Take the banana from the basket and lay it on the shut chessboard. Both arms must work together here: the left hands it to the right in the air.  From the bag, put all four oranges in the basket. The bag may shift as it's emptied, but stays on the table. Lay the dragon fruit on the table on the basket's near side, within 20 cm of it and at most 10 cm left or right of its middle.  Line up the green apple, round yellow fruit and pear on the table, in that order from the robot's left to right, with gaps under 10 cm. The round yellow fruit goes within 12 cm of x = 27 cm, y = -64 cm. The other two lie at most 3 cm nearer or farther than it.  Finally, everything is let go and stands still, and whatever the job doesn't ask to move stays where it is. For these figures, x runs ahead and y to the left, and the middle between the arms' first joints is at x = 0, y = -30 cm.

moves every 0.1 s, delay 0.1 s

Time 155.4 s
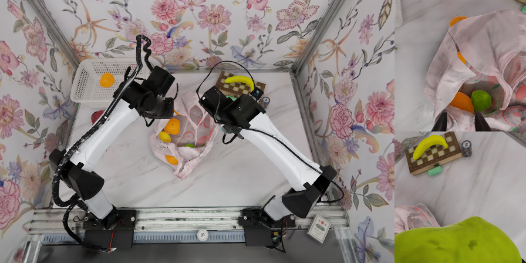C563 R536666352532580551572514432065 L471675364512591539599490494031

R540513498498515494500 L515503469492497506500
R542518497497515494500 L513513471492497507500
R543522497497516493500 L510522473492496508500
R544523498498516494500 L508530475492496508500
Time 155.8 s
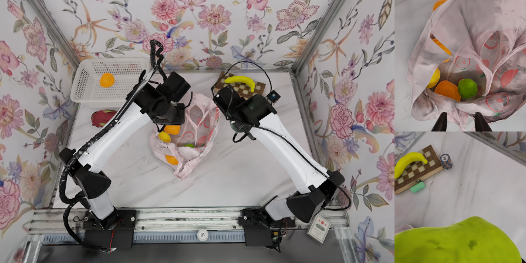C563 R549669352543579544560512421064 L480676356512593534599490493031

R533519500499512495500 L502528481493496509500
R530522501499512495500 L496536488493497509500
R530526502498512494500 L492542494495497509500
R535532501497514494500 L490549496495498509500
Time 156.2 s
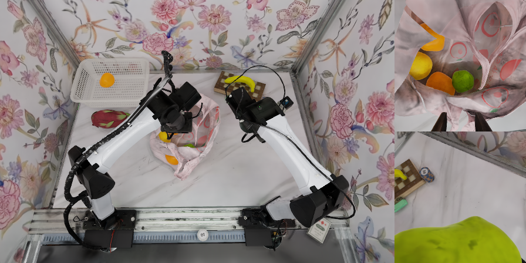C563 R560675351552577538549510414064 L483686352508596527600493495031

R529527501497511495500 L492539497496498507500
R527527501498511495500 L494536501498498505500
R528528501498511494500 L495539501498499505500
R533533500497513494500 L493547499497499505500
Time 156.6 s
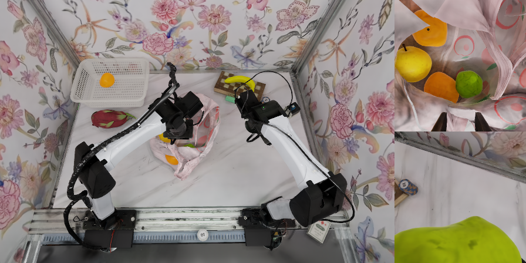C563 R569682352559575531538507408064 L482698352504597524600497496031

R528528500497511495500 L493540498497499505500
R527529501497511495500 L491535506500501504540
R528533502497511494500 L489531515503502503540
R533540500495513493500 L485532521504503504526
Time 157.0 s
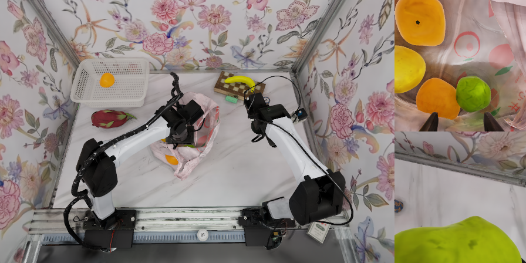C563 R579689351565573524527507404064 L482709353504597524600497496070

R527535500494511494500 L485527519503503505505
R527533501495511495500 L486518519504507506500
R529533501496511494500 L486509518504511508500
R534539498495513494500 L483505519505513509500
